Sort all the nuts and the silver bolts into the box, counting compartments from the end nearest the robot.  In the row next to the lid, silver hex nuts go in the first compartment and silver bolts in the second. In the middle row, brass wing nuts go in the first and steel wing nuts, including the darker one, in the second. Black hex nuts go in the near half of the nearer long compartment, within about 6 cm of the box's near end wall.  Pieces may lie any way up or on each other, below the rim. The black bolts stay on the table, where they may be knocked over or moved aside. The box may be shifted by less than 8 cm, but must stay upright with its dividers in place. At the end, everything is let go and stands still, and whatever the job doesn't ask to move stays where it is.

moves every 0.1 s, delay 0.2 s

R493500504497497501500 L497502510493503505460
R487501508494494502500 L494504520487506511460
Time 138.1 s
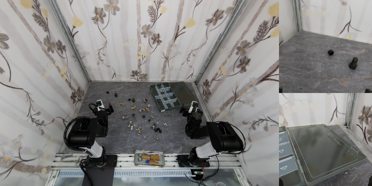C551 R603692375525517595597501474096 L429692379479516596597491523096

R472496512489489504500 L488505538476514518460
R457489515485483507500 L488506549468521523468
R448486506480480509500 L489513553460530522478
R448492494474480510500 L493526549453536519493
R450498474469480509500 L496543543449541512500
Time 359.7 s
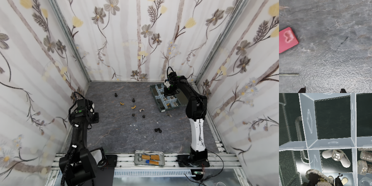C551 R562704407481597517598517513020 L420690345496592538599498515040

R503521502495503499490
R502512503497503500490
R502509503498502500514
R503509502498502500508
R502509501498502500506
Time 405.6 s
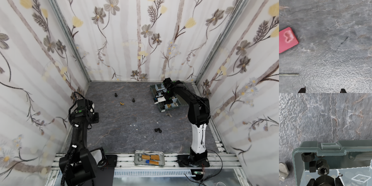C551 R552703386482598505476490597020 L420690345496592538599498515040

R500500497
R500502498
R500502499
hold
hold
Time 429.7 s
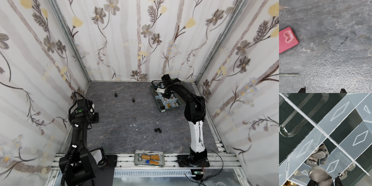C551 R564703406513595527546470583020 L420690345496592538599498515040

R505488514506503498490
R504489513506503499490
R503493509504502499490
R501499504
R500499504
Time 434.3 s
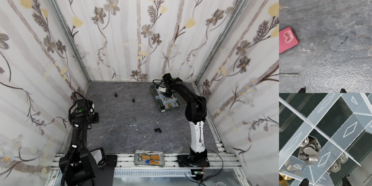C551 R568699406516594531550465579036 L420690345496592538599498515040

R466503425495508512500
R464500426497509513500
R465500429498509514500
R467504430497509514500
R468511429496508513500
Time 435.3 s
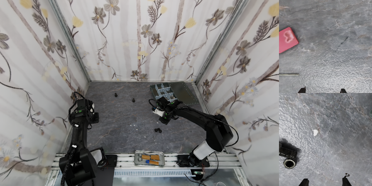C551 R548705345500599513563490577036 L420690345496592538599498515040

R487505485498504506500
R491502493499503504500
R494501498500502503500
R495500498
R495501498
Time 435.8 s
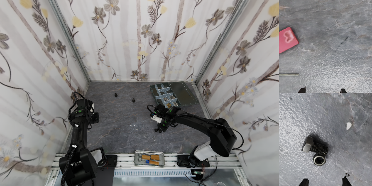C551 R543708335495599510565496575036 L420690345496592538599498515040

R495501497
R496501497
R498500498
hold
hold
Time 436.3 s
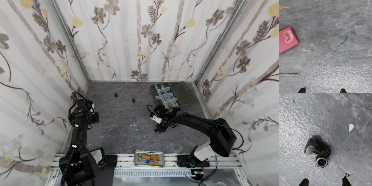C551 R542708335494599510566496575036 L420690345496592538599498515040

hold
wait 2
R501513498496503497500
R503525496492507493500
R504535495489506490500
R504540495487505488500
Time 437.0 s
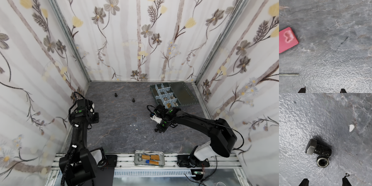C551 R542708335494599509567497574036 L420690345496592538599498515040

R502532497490503490500
R500524500492501493500
R498512502496501496500
R497506503
R498502502
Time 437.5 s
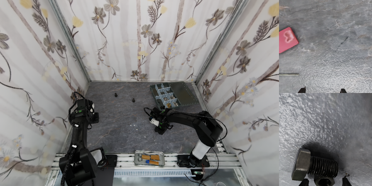C551 R544721332506600496570499571036 L420690345496592538599498515040

R499502502
R499502501
R500503501
R500503500
R502502499
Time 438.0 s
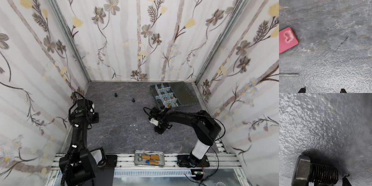C551 R543722333506600496571499571036 L420690345496592538599498515040

R502500498
R502499498
hold
hold
hold
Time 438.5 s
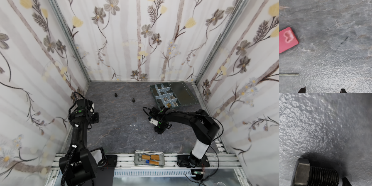C551 R543722333507600495571499571036 L420690345496592538599498515040

hold
hold
R500500501500499500464
R500500501500499500464
R500500501500499500479
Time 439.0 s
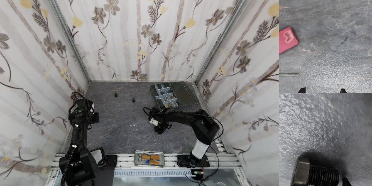C551 R544722333508600494571499571029 L420690345496592538599498515040

R500500500500500500479
R500500501500500500479
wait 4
R500486501505500505490
R499470502510500509490
R502455510514503513490
R504447518516507514490
R512454541510516509490
R520464561504524504490
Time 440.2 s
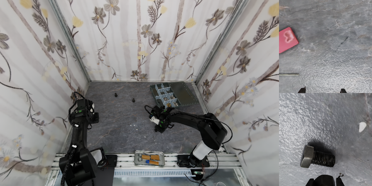C551 R542713335499600504571498570022 L420690345496592538599498515040

R522472580500529502490
R523480581497529501490
R523492573494525500490
R522500567493523500490
R517504548493517501490
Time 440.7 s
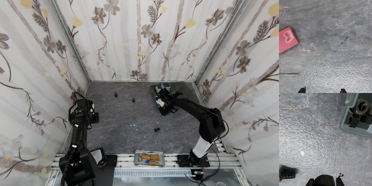C551 R552700367497599510591499541022 L420690345496592538599498515040

R513506532494513501490
R507503512496507501490
R502499502498504501490
R500498499499503501490
R500497500
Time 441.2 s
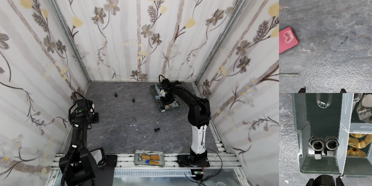C551 R557702381499600504596500528022 L420690345496592538599498515040

R499497502
R499498502
R499498502
R500499502
R500499502
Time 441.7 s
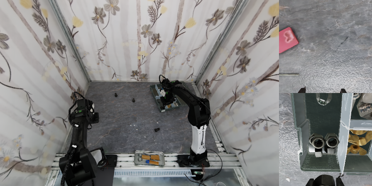C551 R557702381499600503597500526022 L420690345496592538599498515040

R500499502
R501499502
R501499502
R501499502
R500499502
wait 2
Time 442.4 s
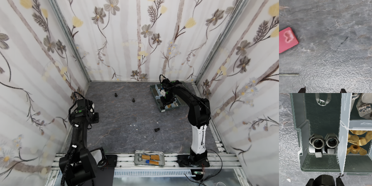C551 R557702381498600504597501525022 L420690345496592538599498515040

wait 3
R499510499498499500490
R497520498495499499490
R497529498492499498490
R498537497490499496490
R499533497491499496490
R499526496493499497490
R500515497496499498490
R499508497
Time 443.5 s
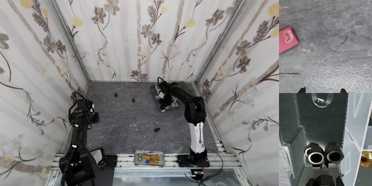C551 R556712381500600496597501525022 L420690345496592538599498515040

R499505497498499499514
R499504496498499499508
R500504496498499499506
R500505495
R500505496
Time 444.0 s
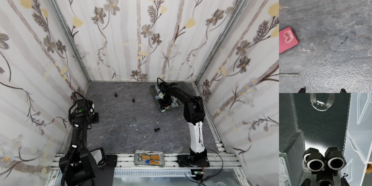C551 R556713382500600496597501525030 L420690345496592538599498515040

R501505496
R501504496
R501503497
R501501497
R501501497
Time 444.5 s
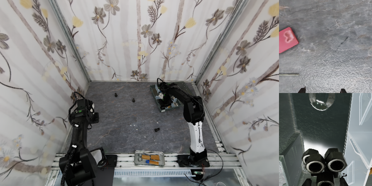C551 R556714382501600495597501525029 L420690345496592538599498515040

R501501497
R501501498
R501501498
R501501498
hold
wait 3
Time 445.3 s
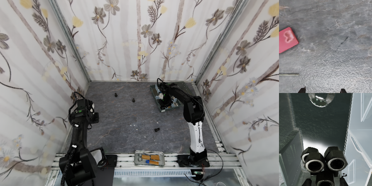C551 R557714381501600494597501525029 L420690345496592538599498515040

hold
R500485500503500501500
R500470501507500503500
R505451502514500505507
R509433504521500508507
R524426513531501511528
R539430521538501512524
R540447524536501510522
